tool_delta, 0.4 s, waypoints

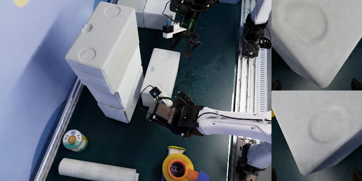R 117 749 545, -34 66 -67, -51 47 72, 96. L 66 769 314, -4 69 72, 76 -45 47, 95. Camera 896, -9 90 43, 100 10 0

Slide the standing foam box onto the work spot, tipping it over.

R486497532503497502501 L508502521501503499501
